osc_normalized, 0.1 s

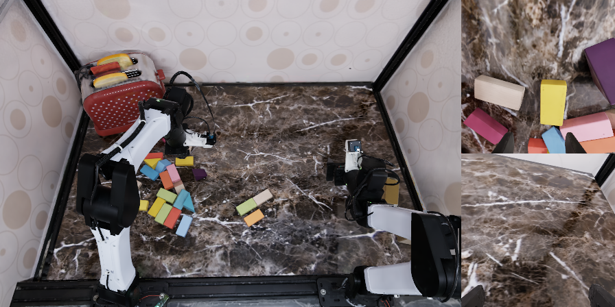R 376 -343 63, 86 -12 -49, -3 -98 19, 93. L 419 182 70, 12 -3 -99, -99 -2 -12, 45. Camera -13 44 836, 48 -2 -88, -2 -100 1

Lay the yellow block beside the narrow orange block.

[0.000, 0.000, 0.000, 0.000, 0.000, 0.000, -1.00, -0.008, -0.005, -0.053, 0.008, 0.029, 0.004, 0.03]
